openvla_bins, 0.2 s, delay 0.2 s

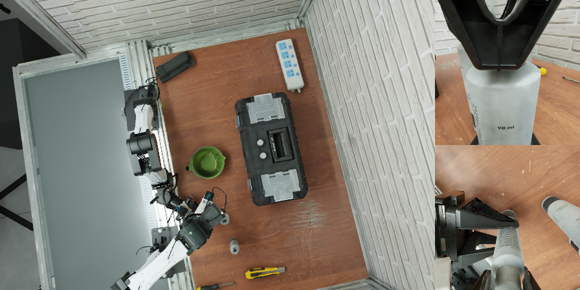R -61 274 1142, 3 6 100, 93 36 -5, 30. L -62 286 1231, 88 47 -6, -48 87 -10, 34. Camera 1332, -1 -13 -99

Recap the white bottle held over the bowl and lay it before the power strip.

128 128 128 128 129 128 78 128 128 128 128 128 128 0
